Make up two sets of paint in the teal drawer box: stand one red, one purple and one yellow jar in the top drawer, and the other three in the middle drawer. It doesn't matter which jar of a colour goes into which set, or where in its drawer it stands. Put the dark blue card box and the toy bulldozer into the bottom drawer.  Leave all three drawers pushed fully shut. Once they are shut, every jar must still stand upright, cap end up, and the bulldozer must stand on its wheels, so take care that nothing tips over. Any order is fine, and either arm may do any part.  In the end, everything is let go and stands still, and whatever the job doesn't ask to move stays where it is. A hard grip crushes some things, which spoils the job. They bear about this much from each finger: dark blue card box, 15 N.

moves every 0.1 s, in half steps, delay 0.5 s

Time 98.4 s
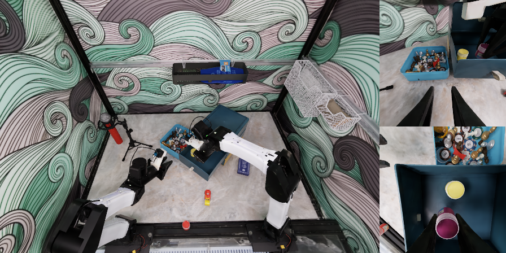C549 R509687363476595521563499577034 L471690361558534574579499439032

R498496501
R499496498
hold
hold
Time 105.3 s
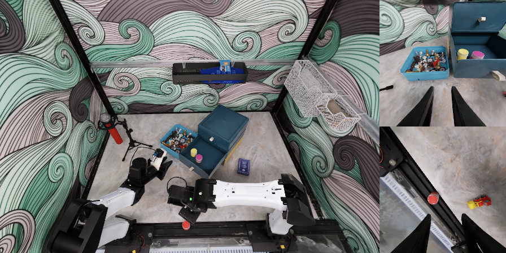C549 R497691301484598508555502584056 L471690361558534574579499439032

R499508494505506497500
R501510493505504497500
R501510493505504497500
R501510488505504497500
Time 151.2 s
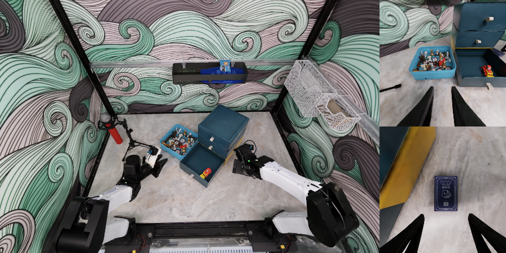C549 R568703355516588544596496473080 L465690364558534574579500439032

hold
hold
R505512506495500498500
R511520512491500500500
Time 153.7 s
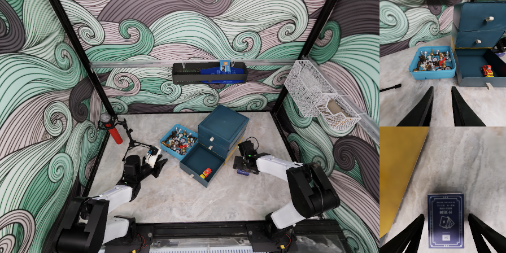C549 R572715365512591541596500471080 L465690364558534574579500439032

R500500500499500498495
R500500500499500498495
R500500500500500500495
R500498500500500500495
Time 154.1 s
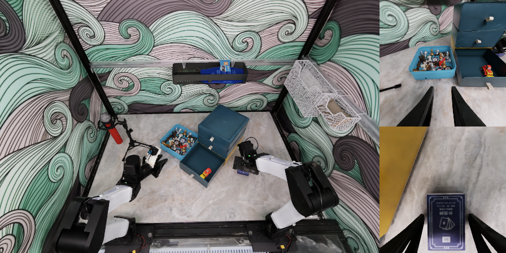C549 R572716365512591540596500472080 L465690364558534574579500439032

R500498500500500500495
R500498500500500500495
R500498500500500500495
R500498500500500500495
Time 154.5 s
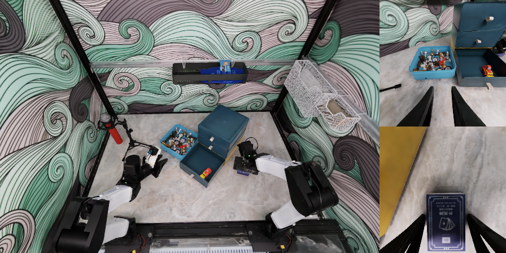C549 R572716365512591539596500472076 L465690364558534574579500439032

R500498500500500500495
R500498500500500500495
R500498500500500500495
R500498500500500500495
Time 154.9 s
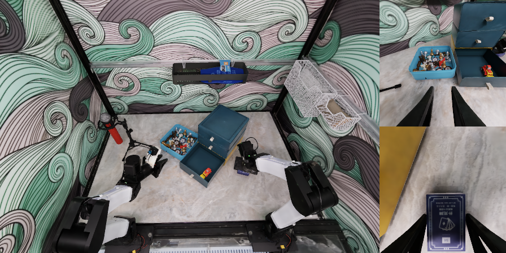C549 R572716365512591539596500472070 L465690364558534574579500439032

R499498503500500500495
hold
hold
hold
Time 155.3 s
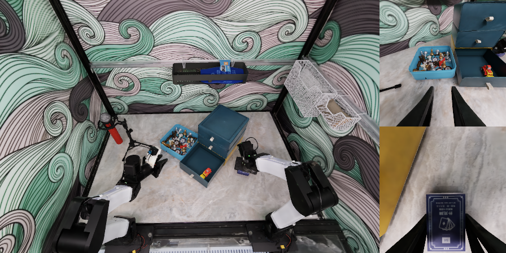C549 R572716365512591539596500472063 L465690364558534574579500439032

hold
hold
hold
hold
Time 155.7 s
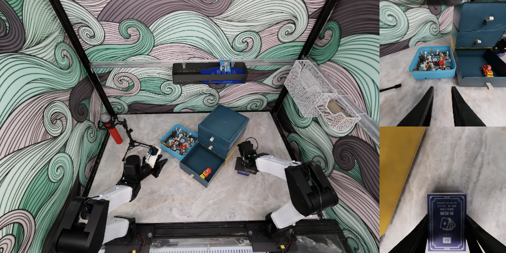C549 R572716365512591539596500472059 L465690364558534574579500439032

hold
hold
hold
hold
hold
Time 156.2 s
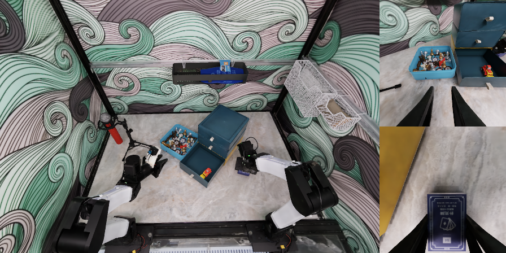C549 R572716365512591539596499472059 L465690364558534574579500439032

R498486501
R498472501
R485454485504492500500
R473440471506484499500
R457436453509474500500
R449444441508468498500
R454462434504468495500
R456476426502468495500
R456480426499468494500
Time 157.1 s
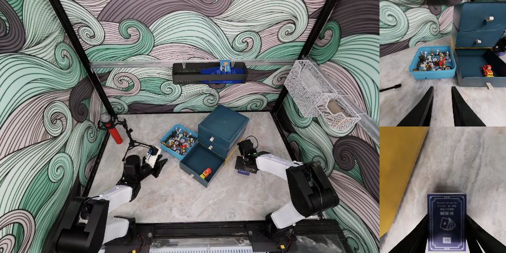C549 R571713364512591539596499473059 L465690364558534574579500439032

R460480433501470493500
R453476446502468495500
R449474455502466495500
R453476466502470495500
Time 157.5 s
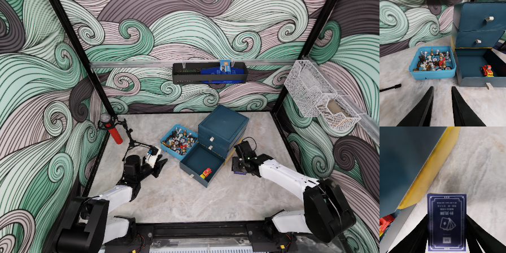C549 R561702359503588547599502490059 L465690364558534574579500439032

R442470488504470498500
R429466503504466500500
R435474509502468499500
R428484513499466498500
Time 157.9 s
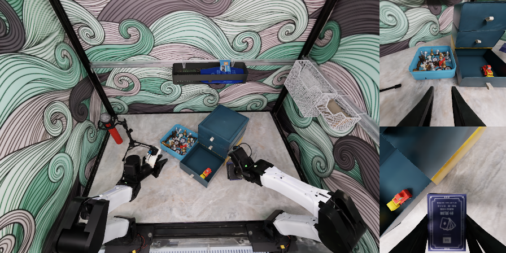C549 R552698349495588547600501509059 L465690364558534574579500439032

R423488518497464499500
R422488519497464499500
R418490525498462501500
R417494530496460502500
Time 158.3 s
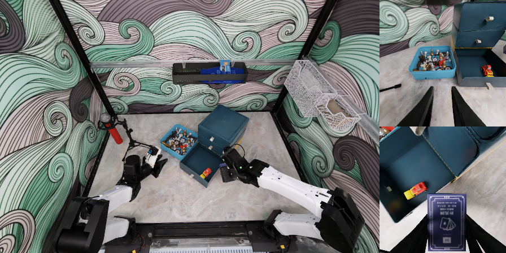C549 R542694347488588546597499526059 L465690364558534574579500439032

R419496531496462502500
R421502539498460501500
R430504544498460501500
R436506545499462503500
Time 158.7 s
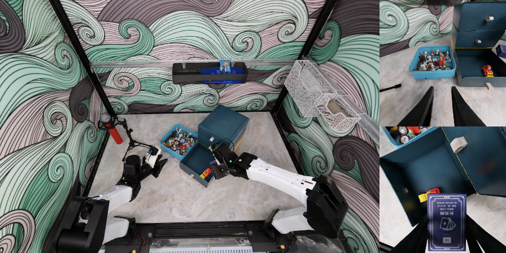C549 R531693351483589542591498541059 L465690364558534574579500439032

R453502531499470503500
R467504527499476503500
R470504525500478504500
R472506524499480503500
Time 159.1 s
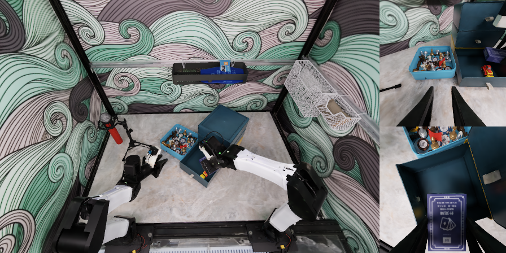C549 R519694357477591536582498557059 L465690364558534574579500439032

R477508521499484503500
R480504517499486503500
R482502514500488504500
R485504510500490504500
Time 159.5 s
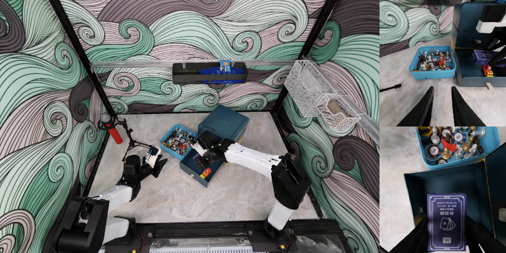C549 R512695363474591532574498568059 L465690364558534574579500439032

R489510506499492503500
R488514507500494504500
R489510508500496504500
R489504508501498506500
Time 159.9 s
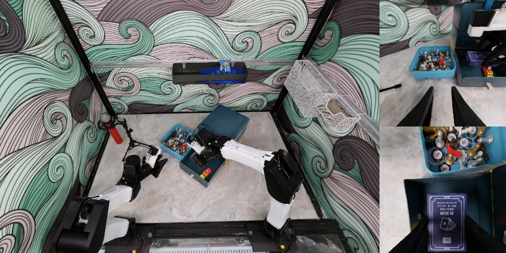C549 R509697366472591529569498573059 L465690364558534574579500439032

R492500506501498506500
R492498506501498506500
R493498504501498506500
R493500504
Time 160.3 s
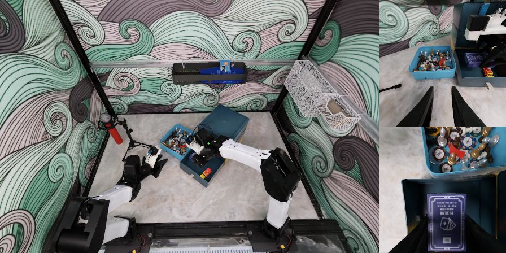C549 R509699367472592528566497575059 L465690364558534574579500439032

R495500503
hold
hold
R501504497
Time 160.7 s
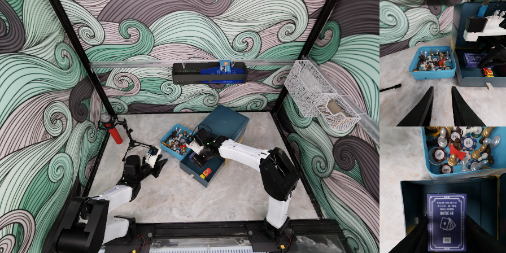C549 R508700367471592528566497575059 L465690364558534574579500439032

R503504496
R503506496
R504506495
R503504496
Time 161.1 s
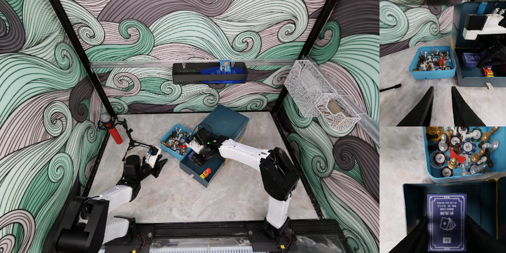C549 R507699368469591529565499576059 L465690364558534574579500439032

R503504496
hold
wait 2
R502510499
R500518500497502499500
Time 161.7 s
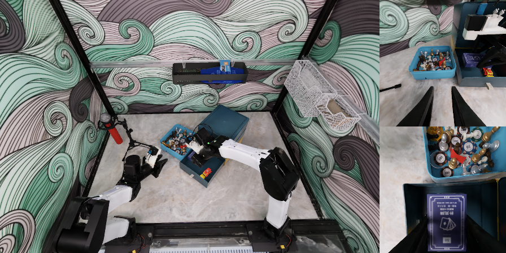C549 R507699368469591528565499576059 L465690364558534574579500439032

R497538504
R494552505
R495560507
R493558508
R489540510
R489526513505500504500
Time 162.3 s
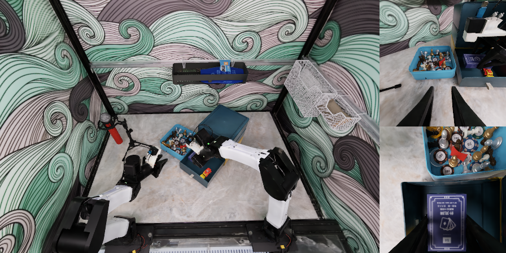C549 R507701368469591528565499576059 L465690364558534574579500439032

R489510513505500504500
R489500510505500504500
R494498505
R496498505
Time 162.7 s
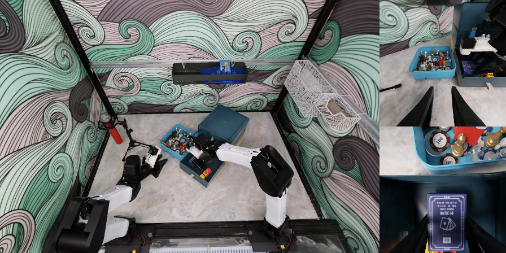C549 R508711367471592525565499576059 L465690364558534574579500439032

hold
R496498502
hold
hold
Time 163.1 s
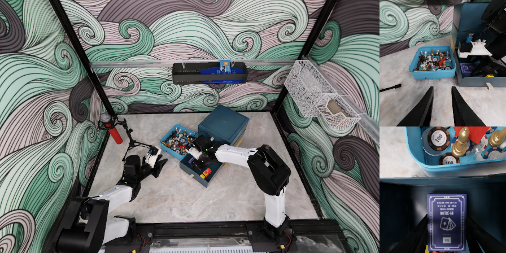C549 R507714368470592527565499576059 L465690364558534574579500439032

R498500501500502500512
R500500500500502500512
R500500500500502500508
hold
